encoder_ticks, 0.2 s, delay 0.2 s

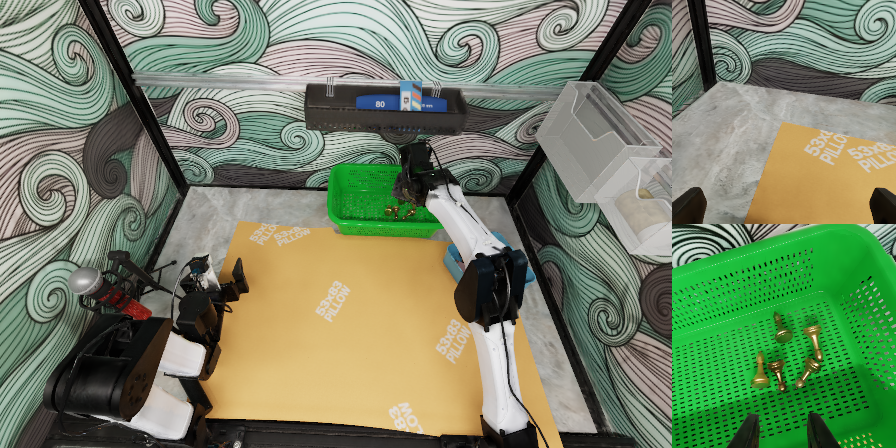R joints 16 138 135 -48 16 29, 602 -173 160, 67 -9 -74, -26 -96 -12, 29. L joints -3 92 9 75 -11 -6, 358 317 120, 98 14 -12, 15 -99 8, 94. Camera -58 18 814, 63 2 -78, 4 -100 1
2234,3620,3587,1506,2232,2381,29,2015,3089,2155,2907,1922,1983,94

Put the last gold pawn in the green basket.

2201,3566,3521,1388,2295,2498,29,2015,3089,2155,2907,1922,1983,94
